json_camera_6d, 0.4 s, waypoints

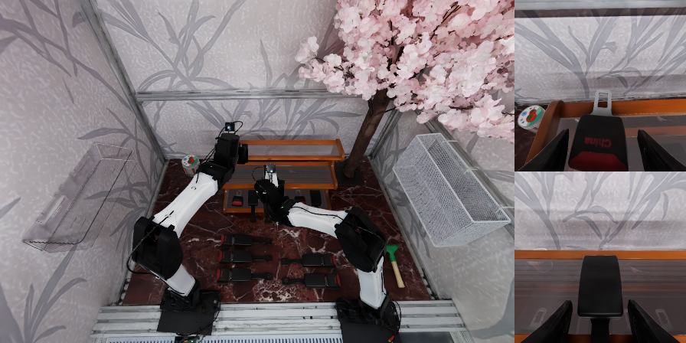R 51 34 918, 1 -51 86, 100 0 -1, 62. L -89 -94 852, 4 -44 90, 100 3 -3, 70. Camera 905, -1 -63 -77
{"right": {"position": [0.051, 0.034, 0.918], "rotation": [-0.010, -0.859, -0.512, 1.000, -0.005, -0.010], "gripper": 0.062}, "left": {"position": [-0.089, -0.094, 0.852], "rotation": [0.012, -0.897, -0.441, 0.999, 0.030, -0.033], "gripper": 0.070}}

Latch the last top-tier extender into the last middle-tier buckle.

{"right": {"position": [0.051, 0.034, 0.917], "rotation": [-0.008, -0.858, -0.513, 1.000, -0.004, -0.009], "gripper": 0.058}, "left": {"position": [-0.089, -0.095, 0.851], "rotation": [0.011, -0.896, -0.443, 0.999, 0.029, -0.033], "gripper": 0.067}}
